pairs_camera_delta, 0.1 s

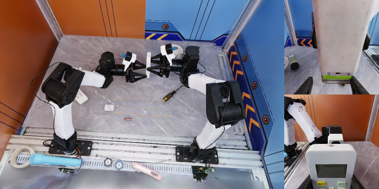R 36 -140 765, -100 -5 2, 5 -85 52, 52. L 10 -116 824, 100 4 0, -4 85 -52, 60. Camera 842, 1 -50 -86

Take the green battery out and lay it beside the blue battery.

R: position x=+0 y=-4 z=+0 rotation rx=+0.4 ry=+0.4 rz=+0.8 grip=-41 | L: position x=-14 y=+0 z=-2 rotation rx=+0.6 ry=+0.6 rz=+0.4 grip=+1
